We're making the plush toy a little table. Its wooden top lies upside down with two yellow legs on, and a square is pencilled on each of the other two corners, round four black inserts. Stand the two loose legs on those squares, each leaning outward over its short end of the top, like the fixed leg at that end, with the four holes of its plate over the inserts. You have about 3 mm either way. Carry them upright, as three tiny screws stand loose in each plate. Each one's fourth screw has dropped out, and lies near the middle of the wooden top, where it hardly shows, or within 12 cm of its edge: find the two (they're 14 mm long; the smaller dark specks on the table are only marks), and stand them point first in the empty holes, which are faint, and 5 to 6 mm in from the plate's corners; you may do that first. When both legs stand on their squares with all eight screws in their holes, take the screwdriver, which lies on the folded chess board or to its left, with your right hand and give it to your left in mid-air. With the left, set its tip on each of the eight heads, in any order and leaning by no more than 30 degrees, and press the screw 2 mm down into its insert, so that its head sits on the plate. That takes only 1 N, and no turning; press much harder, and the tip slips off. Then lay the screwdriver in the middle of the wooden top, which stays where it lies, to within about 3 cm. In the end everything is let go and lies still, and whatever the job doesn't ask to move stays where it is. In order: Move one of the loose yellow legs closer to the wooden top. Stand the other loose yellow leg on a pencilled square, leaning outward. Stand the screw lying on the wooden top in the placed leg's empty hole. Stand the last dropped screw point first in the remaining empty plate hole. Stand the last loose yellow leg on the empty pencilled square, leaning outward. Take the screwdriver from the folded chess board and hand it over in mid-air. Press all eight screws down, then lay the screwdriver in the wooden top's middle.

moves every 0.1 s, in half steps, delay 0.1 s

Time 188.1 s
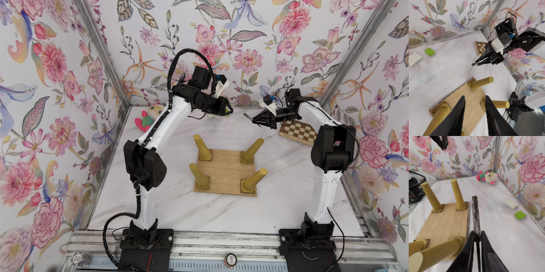C552 R549670403408538508513510599013 L519642390572563530566454440034

R433420465507482529490
R433422463507482529490 L502494502
R453430467506488523490
R463436470506488521490 L500500500
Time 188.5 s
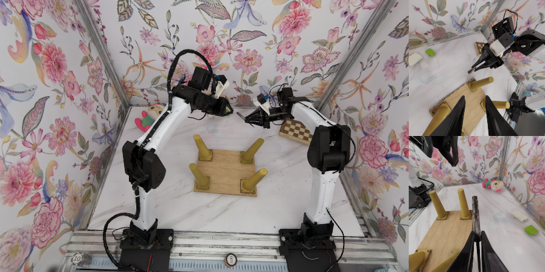C552 R538666400405530501505511599013 L519642390571563531566455440034

R469438473506490519490
R469442471506488517490
R467444470506488517490 L500502498
R471444471506488517490
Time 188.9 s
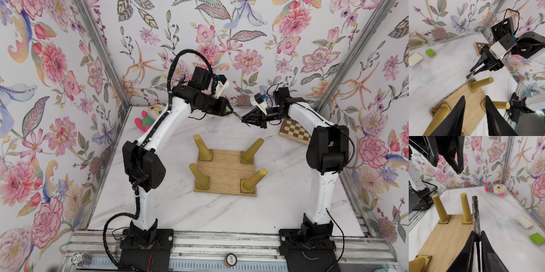C552 R535664399404528499502511599013 L519642390571562532566455440034

R475444473506490517490 L500502496
R475446471507490515490
R475448471507490515490
R479448472507490515490
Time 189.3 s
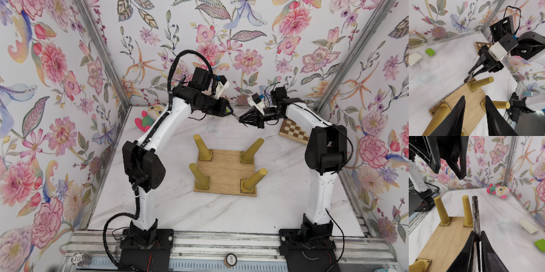C552 R532664398404526497500511599013 L519642389571563531566455440034

R485448474507492513490
R491448475507492513490
R492450477505494513490
R492450477505494513490
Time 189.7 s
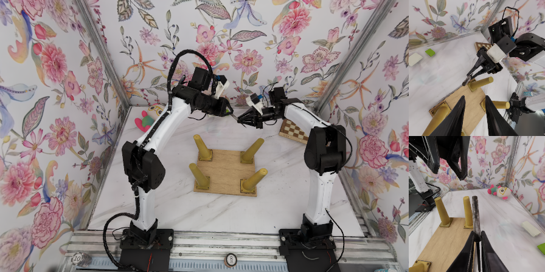C552 R531663398403525496499511599013 L519642389571562532566455440034

R492450477507494513490
R494454479507494511490
R495470485505496507490
R497490494
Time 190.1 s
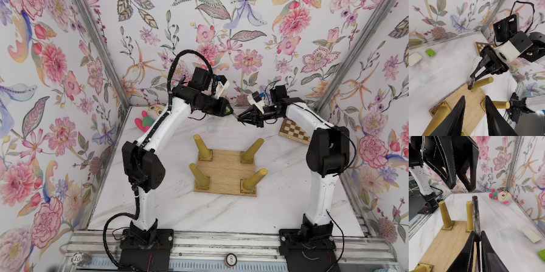C552 R530656395402521495496507600013 L519642389571562532566455440034

R500506500
R500512502
R502510502
R502510502
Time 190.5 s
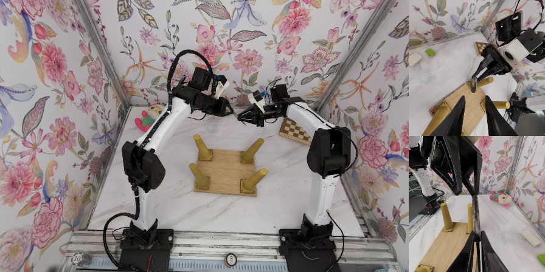C552 R530656395402520494496507600013 L519642389571562532566455440034

R502508502
R500508502
R500508502
R500508502
R500508502
R500506502
R500506502
R500506504
R500506504
R500506502
R500506502
R502504502
R500504502
R500504502 L509508507
R500504502 L519514512498500498500
L519514512
L522522516
L524528521496502500500
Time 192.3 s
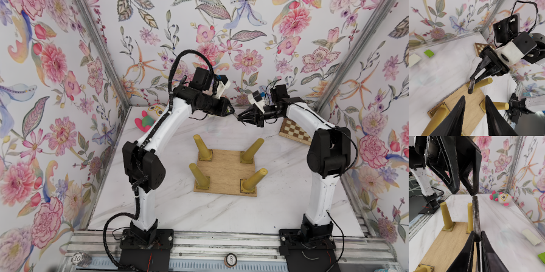C552 R530656395402521495496508600013 L521641389572561532565455440034

L524534523
L520532520
L518526518
L518518518498502498500
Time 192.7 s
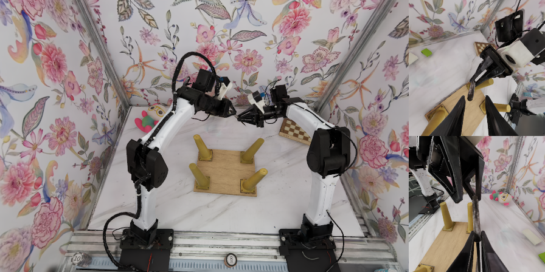C552 R530657395402521494496508600013 L523644390572562530565454440034

L522520518
L522526520
L522524518496504500500
L516518516
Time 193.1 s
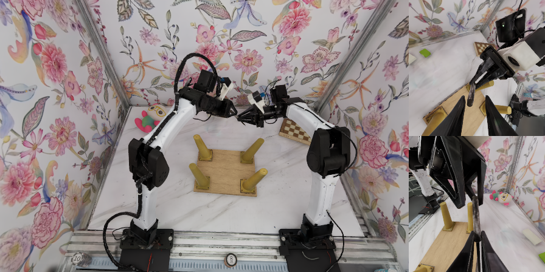C552 R530657395402521494496508600013 L524646391572562530565453440034

L513512513
L509514507
L509514507
L507516507
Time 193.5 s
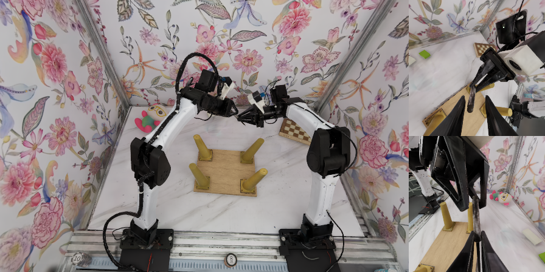C552 R530657395402521494496508600013 L525646393573562531565454440034

L508516503
L504512498
L502504498
L500496498
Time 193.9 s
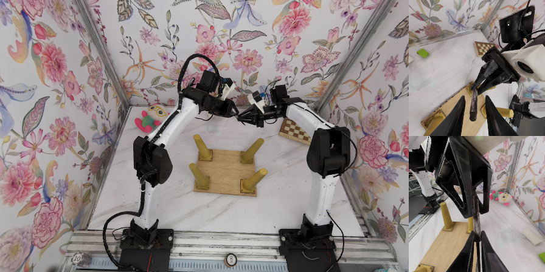C552 R530657395402521494496508600013 L526648393573563529565453440034

hold
hold
hold
hold
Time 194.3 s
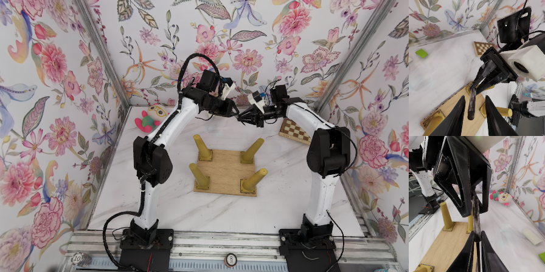C552 R530657395402521494496508600013 L526647393573562528564452440034

L500502500500500500466
L500502500500500500466
L502502498500500500486
L504500496500502498492
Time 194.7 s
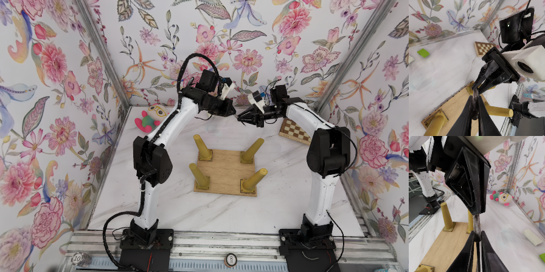C552 R530657395402520494496508600013 L525648394572563529565452440010

L504500496500502498492
L504500496500500498492
L504500496
L504500496
L503498494
L503496494
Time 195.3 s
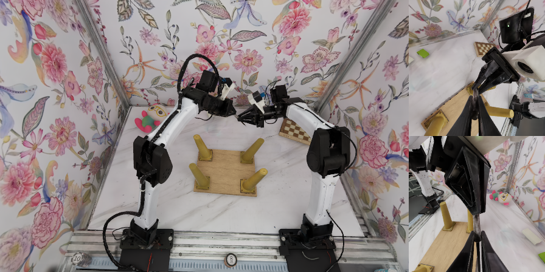C552 R530657395402521495496508600013 L526648394573562529564452440010

R498496498 L503496494
R498496498 L503496494
R498496498 L503496494
R498496498 L501496494
R498494498500498502524 L501496494
R498494498500498502524 L501494494
R498494498500498502520 L501494494
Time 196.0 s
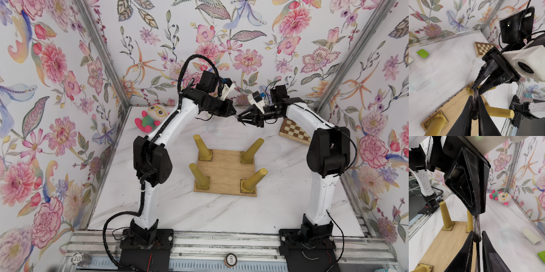C552 R530657395402521495496508600025 L526649394573562528564452440010

R502496500 L494490501
R506498501 L487490507
R506498501 L487490507
R506500501 L487490507
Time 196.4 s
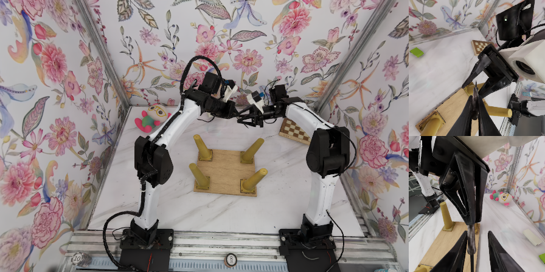C552 R529657395402521494496508600035 L528649392574562527563451439010

L489490507
L489490505
L494492501
L498492500
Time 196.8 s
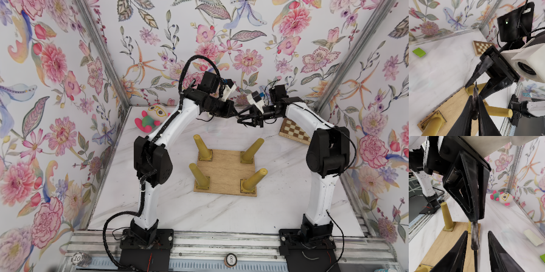C552 R529657395402521493495508600035 L527648393573562528564451440010

L500496500
hold
hold
hold
R527498495496500498500 L492510501501502508492
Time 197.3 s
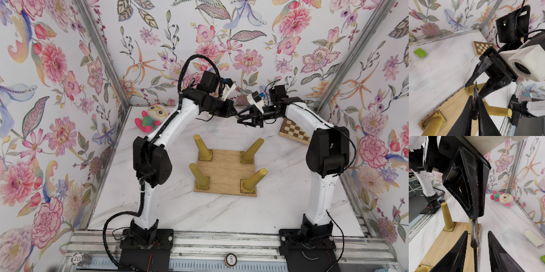C552 R529657394402520493495508600035 L526648392573562528564452440009

R554496487492500497500 L482520500501504514492
R568494503489510491500 L476530502502504520492
R569498513486522484500 L471540505502504522492
R565504513482532478500 L467552509499504526492
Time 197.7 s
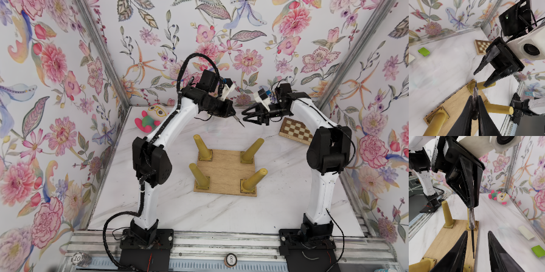C552 R539655397402522497499509600035 L524649392570566528566456439009

R567502513483538474500 L465556512499506528492
R574496508483544472500 L464560514499506530492
R579486510487548473500 L464570516495506532492
R577492510489550475500 L464580514493506533492
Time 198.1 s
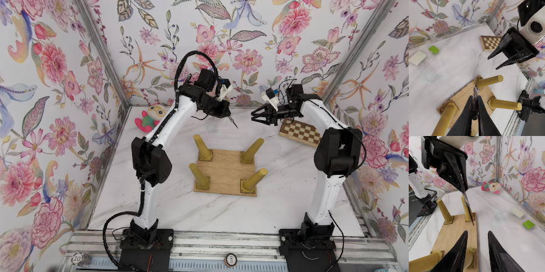C552 R548658399405531509516519597035 L519650393564571530569464438009

R575502510489550475500 L462580514493506533492
R575510512487552474500 L461578512493506531492
R575512514489552475500 L462574514493506531492
R575512512490554477500 L462572514493506531492
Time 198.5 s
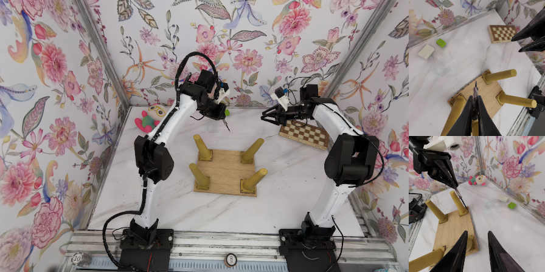C552 R560659400414543528541525588035 L513656394553580528573474437009

R575510510490556477500 L462572516493506531492
R575510510492556477500 L461574512493506531492
R577508510494558477500 L461574512493506531492
R577512510496558478500 L461572512491506531492
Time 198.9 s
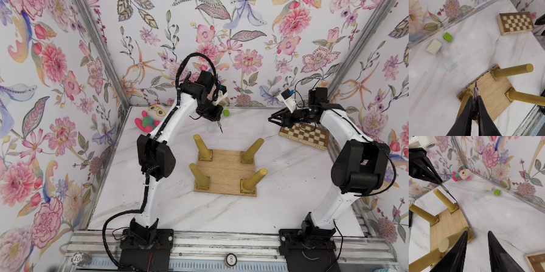C552 R569662400425552541560526576035 L509660396545585528575481436009

R578512508496558478500 L463570512491506531492
R577510510498558476500 L463570510491506531492
R578510508500560476500 L461572506489506533492
R578510508500560476500 L462570502489506533492
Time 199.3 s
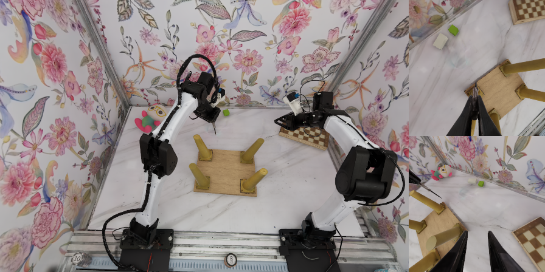C552 R579667400444562555580523555035 L503665397533590527575491435009

R580508506502562476500 L462568502489506533492
R580506508504562476500 L462568498487504533492
R580506504504562476500 L464566496487504531492
R576504504506560477500 L469566493485504531492
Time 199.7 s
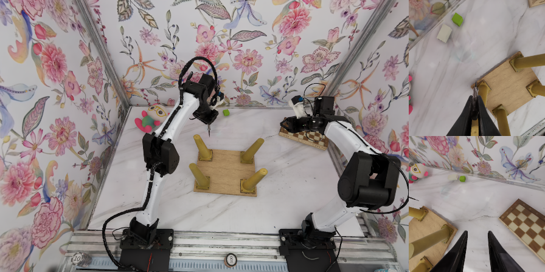C552 R587672399463569562592518536035 L499668398524594526575499434009

R570500503506558479500 L471564487485506529492
R560494502508548481500 L479560488485506525492
R548490501510542483500 L486556484484506520492
R538488500510536485500 L492556481482504518492
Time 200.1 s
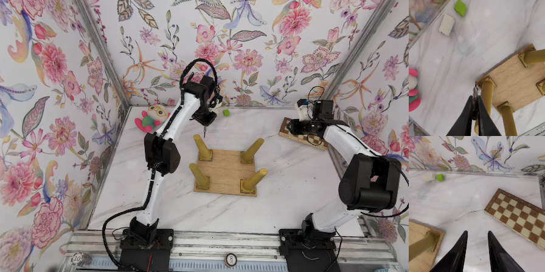C552 R596676399485574566599510512035 L495671397515596524575505434009

R532486497511532487500 L494556481482504516492
R530484499511528487500 L496554483484504514492
R524480498511522489500 L499548486487504513492
R520480498511520489500 L502550484485506512492
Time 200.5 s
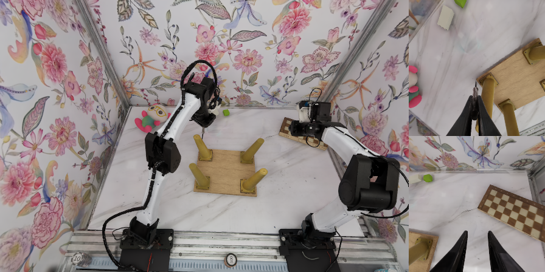C552 R599678398493575566600507503035 L494672396512597522575506434009

R516484498509520491500 L502552480483506512492
R517490496509518491500 L502554480483506512492
R514486497509516491500 L504550484485504511492
R514484497509514491500 L503548486487504511492
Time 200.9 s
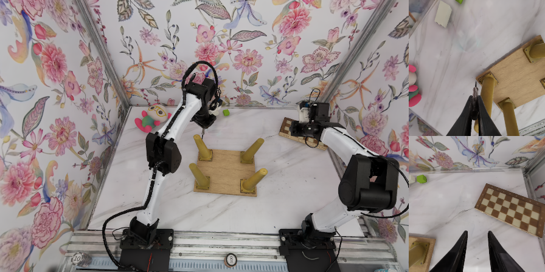C552 R600680397498576565600505498035 L494673395510597521574506433009

R510480499511512493500 L501548488487504511492
R510480499511510493500 L501548488487504509492
R510480499511508493500 L499548488487504509492
R510480501511508493500 L501548488487504509492
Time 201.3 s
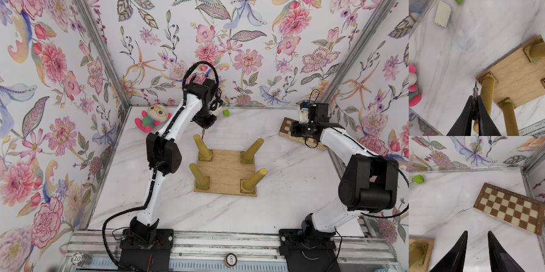C552 R600680397499576565600504496035 L494674395509598520574507433009

R508478501511506495500 L501540492489504507492
R506480503509506495500 L502528496491504505492
R504486502506504497500 L498516496494502503492
L498502498
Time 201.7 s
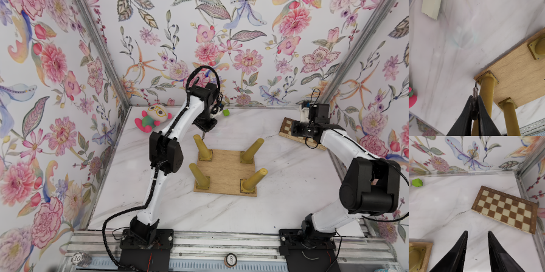C552 R601677397503573569600502493035 L495680394506599515573505432009

R500504498 L500488500
R500506498 L500486502
R498504498 L500492502
L500496500
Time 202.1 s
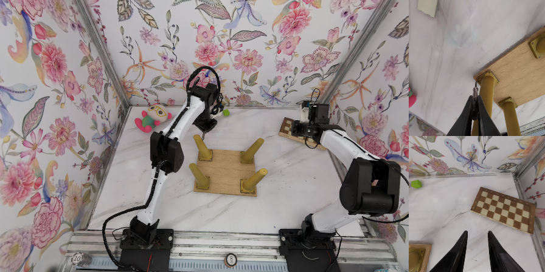C552 R601677397504572569600501492035 L495680394506599514573505432009

L500496500
L500496500
L500496502
L500496500
L502496500
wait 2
L500500496
L501502492498500502492
L501506488
L503504486498502502492
L501504486
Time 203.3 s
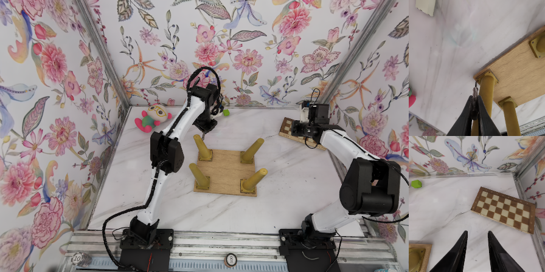C552 R601677397504572569600501493035 L495681392505599512572505431009

L503496492
L500492496
L500492498
L500494498500500500492
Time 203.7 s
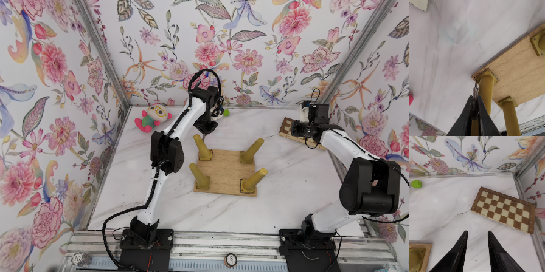C552 R601677397504572569600501493035 L495682392505599511572504431009

L500494498
L500494498
hold
L500502496
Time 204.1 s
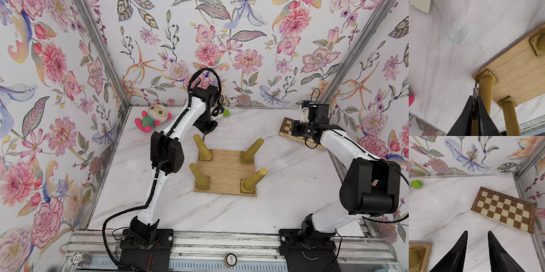C552 R601677397504572569600501493035 L495681392505599512572505431009

L500502496
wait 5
L500504500
L500506502
L500508502
L500510502
L500514502
L502514502498500502492
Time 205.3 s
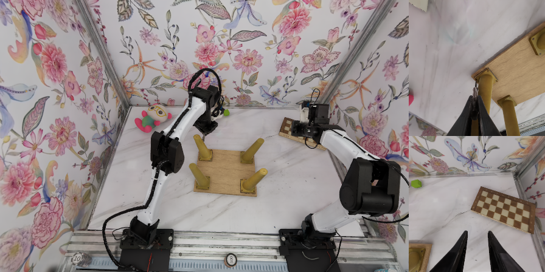C552 R601677397504572569600501493035 L495682391504599511572504431009

L502510504
L502510504
L502514504
L502516504
L502518504498500502492
L502520504
L502522504
L502524504
L502526504496500502492
L502528504
L500500500500500500492
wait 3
L500502500
L500504500
L500506500
L500508500
L500510500498500502492
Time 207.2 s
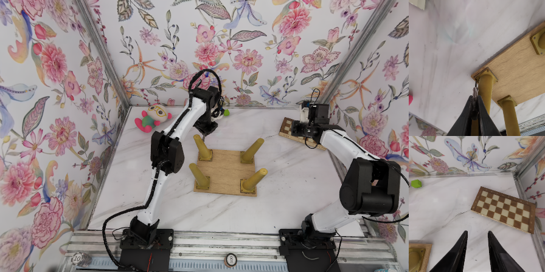C552 R601677397504572569600501493035 L495682391504599510572504431009

L500500500500500500492
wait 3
L500496500
L500492500502500498492
L500490500
L500488502
L500488500
L500486500
L502484502
L506482505506500497492
L506486505506500497492
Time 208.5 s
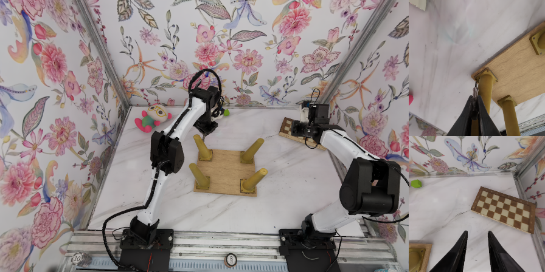C552 R601677397504572569600501493035 L495681391504599511572504431009

L504494502
L504494502
L504490504
L502490504
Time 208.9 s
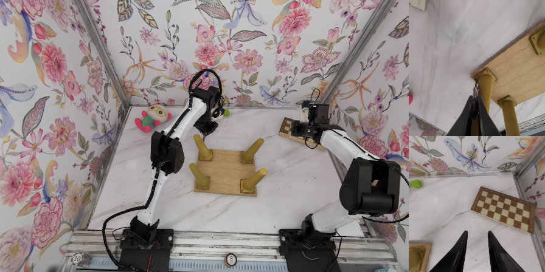C552 R601677397504572569600501493035 L495682391504599511572504430009

L502490504504500498492
L502490504
L502490504
L502490504
L502490504
L502490504
L502490504
L500492500
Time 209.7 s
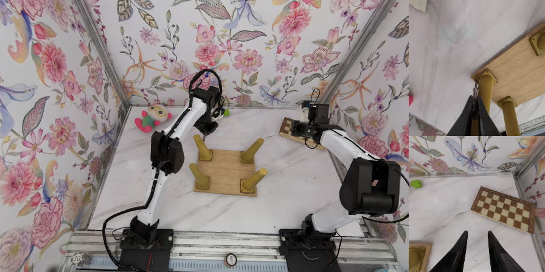C552 R601677397504572569600501493035 L495682392505599512572505430009

L500492500
L500494498
hold
hold
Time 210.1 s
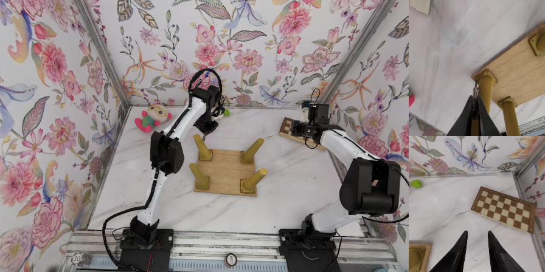C552 R601677397504572569600501493035 L496681391505599512571505430009

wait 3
L498502498
L496504498498500502492
L496506498
L496508496496500502492
L498510498
L498514498
L498516498
L498518500494500501492
L498520500
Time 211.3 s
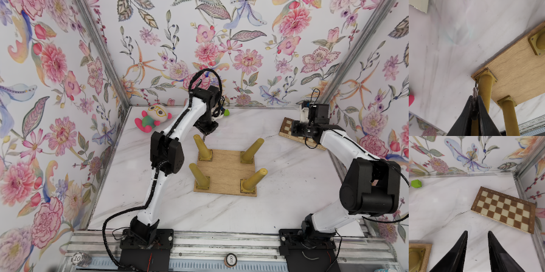C552 R601677397504572569600501493035 L495681391504599512571505430009

L500520500
L500526500494500503492
L500530500494500503492
L500528500494500503492
L500528500494500503492
L500528502494500503492
L500530502494500503492
L500528502494500503492
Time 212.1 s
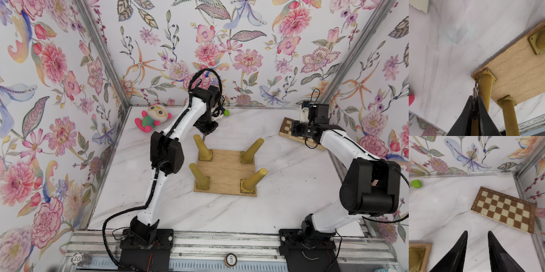C552 R601677397504572569600501493035 L495681391505599512571505430009

L500530502494500503492
L500526500494500501492
L498516500
L500516500
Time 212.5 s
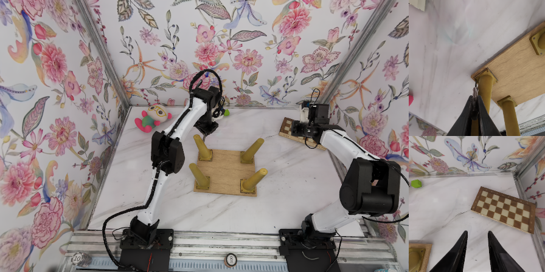C552 R601677397504572569600501493035 L495682391504599511571505430009

L500518498
L500518498
L500520498
L500500500500500500492
hold
L500498500
L500496500
hold
L500484500502500498492
L500472500506500497492
L500468498506500497492
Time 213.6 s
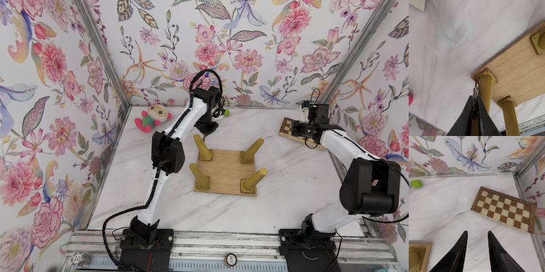C552 R601677397504572569600501493035 L495682391504599511571505430009

L498462498509500495492
L498458500509502495492
L498458500511504495492
L509452513517514494492
L518448524523524494492
L539444530527538489492
L559444534530544485492
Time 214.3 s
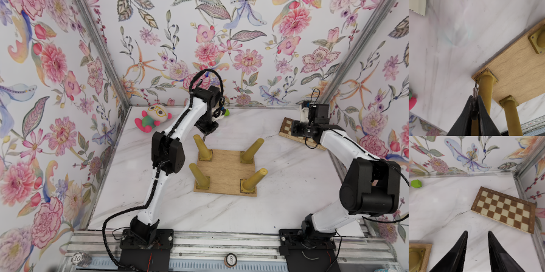C552 R601677397504572569600501493035 L496680393506599514566507425009

L550458525524536486492
L550474501513534489492
L544480482505530490492
L541482474501526492492
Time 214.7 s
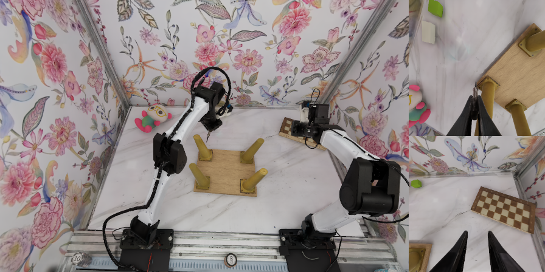C552 R601677397504572569600501493035 L502678395511597520555511417009

L537482472499524490492
L531480477501520490492
L518482478499516492492
L512478481501512494492
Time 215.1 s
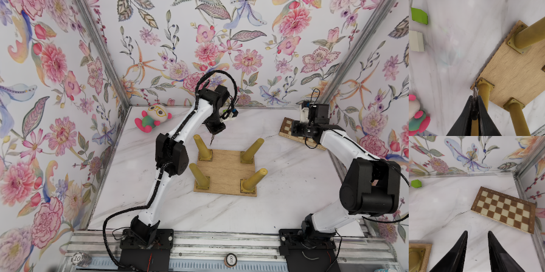C552 R601677397504572569600501493035 L506680392513598515546508412009

L510472483503512494492
L508474481503512494492
L508474479501512494492
L508466483503510492492
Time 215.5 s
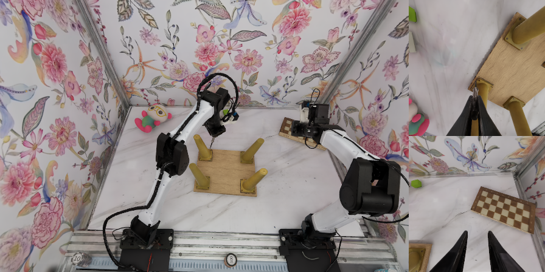C552 R601677397504572569600501493035 L506684389511599511542505409009

L509454491507508491492
L509454491507506491492
L507454491507504491492
L507454491507504491492
